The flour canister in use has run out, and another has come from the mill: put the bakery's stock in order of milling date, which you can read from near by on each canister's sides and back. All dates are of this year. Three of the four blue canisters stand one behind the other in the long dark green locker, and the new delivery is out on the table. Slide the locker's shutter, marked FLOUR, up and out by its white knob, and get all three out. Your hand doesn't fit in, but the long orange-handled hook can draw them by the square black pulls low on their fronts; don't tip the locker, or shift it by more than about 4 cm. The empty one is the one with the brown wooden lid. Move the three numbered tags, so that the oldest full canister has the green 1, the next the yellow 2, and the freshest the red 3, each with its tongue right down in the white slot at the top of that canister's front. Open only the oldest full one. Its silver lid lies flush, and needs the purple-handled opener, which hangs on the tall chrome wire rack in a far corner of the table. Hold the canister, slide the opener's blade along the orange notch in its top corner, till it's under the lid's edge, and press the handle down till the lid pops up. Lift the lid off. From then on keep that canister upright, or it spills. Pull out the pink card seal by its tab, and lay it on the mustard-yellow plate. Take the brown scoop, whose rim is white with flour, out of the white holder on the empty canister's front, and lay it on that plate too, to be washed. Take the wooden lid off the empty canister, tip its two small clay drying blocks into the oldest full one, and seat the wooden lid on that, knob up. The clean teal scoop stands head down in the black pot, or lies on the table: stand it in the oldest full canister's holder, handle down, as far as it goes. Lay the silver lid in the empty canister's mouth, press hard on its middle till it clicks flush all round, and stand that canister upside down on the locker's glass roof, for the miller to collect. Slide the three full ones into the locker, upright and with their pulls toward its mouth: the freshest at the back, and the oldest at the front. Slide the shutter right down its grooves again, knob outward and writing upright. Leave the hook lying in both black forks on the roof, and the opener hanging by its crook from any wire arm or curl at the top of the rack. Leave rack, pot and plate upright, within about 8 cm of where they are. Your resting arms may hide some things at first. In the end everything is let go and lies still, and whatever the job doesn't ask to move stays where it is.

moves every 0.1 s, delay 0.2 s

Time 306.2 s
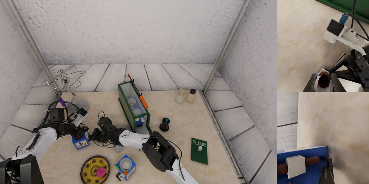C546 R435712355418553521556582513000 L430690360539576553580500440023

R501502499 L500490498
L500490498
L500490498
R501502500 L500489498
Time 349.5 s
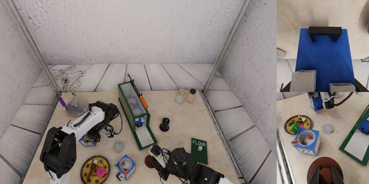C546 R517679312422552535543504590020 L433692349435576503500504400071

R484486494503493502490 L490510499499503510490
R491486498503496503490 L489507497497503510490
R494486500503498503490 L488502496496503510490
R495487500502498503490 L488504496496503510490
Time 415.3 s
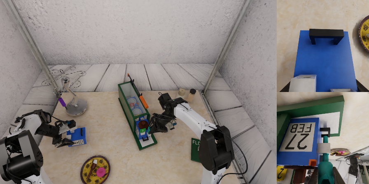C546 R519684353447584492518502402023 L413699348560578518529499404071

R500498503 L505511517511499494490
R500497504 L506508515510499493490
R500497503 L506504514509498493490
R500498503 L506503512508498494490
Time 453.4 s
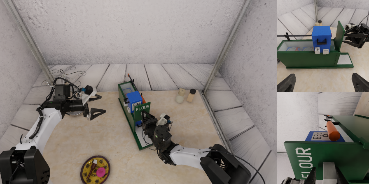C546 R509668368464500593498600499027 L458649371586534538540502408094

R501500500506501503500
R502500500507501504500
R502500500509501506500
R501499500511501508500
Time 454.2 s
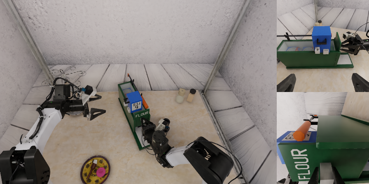C546 R509685368464505593502600495022 L458649371586534538540502408094

R501510500500501504500
R500512500499501503500
R500507500500500504500
R500504501501500504500
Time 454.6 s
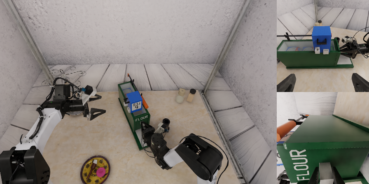C546 R509694368464511593505599490022 L458649371586534538540502408094

R500501501502500504500
R500505500501501502500
R500505499
R501505499
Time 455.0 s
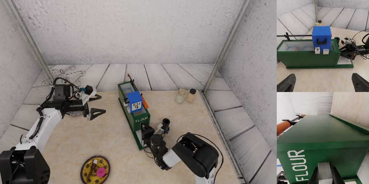C546 R509696368464510593503599490022 L458649371586534538540502408094

R501505500
R501504500
R501505499
R501505499
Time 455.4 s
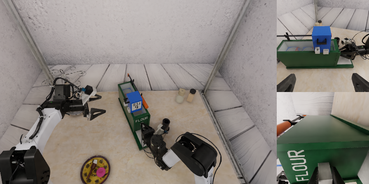C546 R509696368464509593502600491022 L458649371586534538540502408094

R501504499
R501504499
R501504499
R501504499
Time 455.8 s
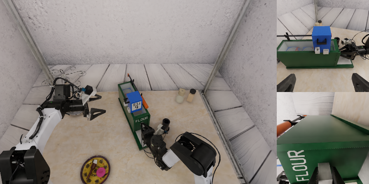C546 R509696368464509593501600491022 L458649371586534538540502408094

R501504499
R501504499
R501504499
R501504499
R501504499
R501504499
R501504499
R501503499
R501503500
R500503500
R500502500
R500502500
R500502500
R500502500
R501502500
R501502499499500499514
R501502497499500499514
R502498497500500500507
R502494497
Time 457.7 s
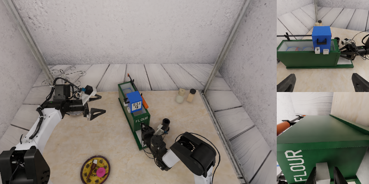C546 R509697367464511593503599489036 L458649371586534538540502408094

R504493492500500501500
R506492487498500500500
R511490475493501497500
R516489466489501495500
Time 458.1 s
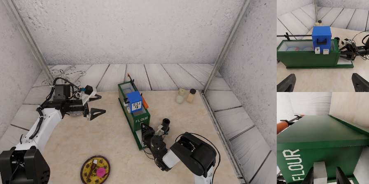C546 R510697366464512593503599489036 L458649371586534538540502408094

R520478459487501493540
R521464459488502493540
R514441472496502498539
R510437479500502500519
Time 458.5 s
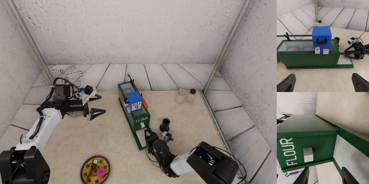C546 R517698352467533588517594471075 L458649371586534538540502408094

R501434492507501506510
R492423502514500514500
R489429508516500516500
R489437510516500516500
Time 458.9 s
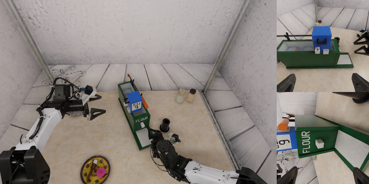C546 R521686345469538587520592468093 L458649371586534538540502408094

R491446509514500515500
R491448508514500514500
R491448508514500514500
R491448508514500514500
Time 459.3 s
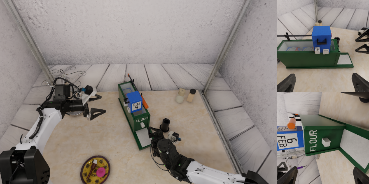C546 R520683345468536588519593469093 L458649371586534538540502408094

R492451508513500514500
R493460507511500512500
R495473505508500508500
R497485504505500505500
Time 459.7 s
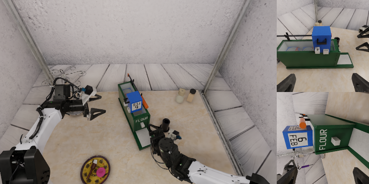C546 R519675347465526590511596476093 L458649371586534538540502408094

R498491502503500503500
R499494502
R500498501
hold
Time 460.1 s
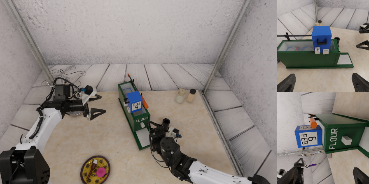C546 R518671347464521591507598480093 L458649371586534538540502408094

hold
hold
R500502500
R500502500
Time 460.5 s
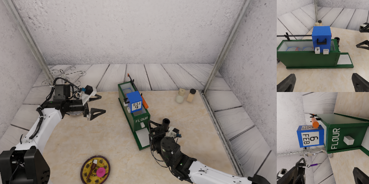C546 R518670347464521591506598480093 L458649371586534538540502408094

hold
hold
hold
hold
hold
R500502499
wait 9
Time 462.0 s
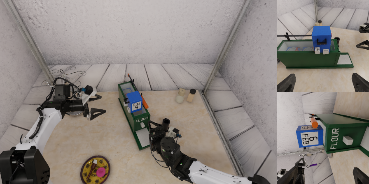C546 R518671347464521591507598480093 L458649371586534538540502408094

hold
hold
hold
hold
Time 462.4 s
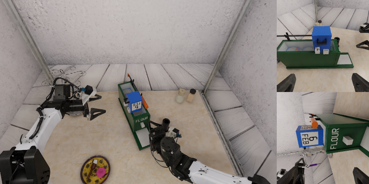C546 R518671347464521591507598480093 L458649371586534538540502408094

done
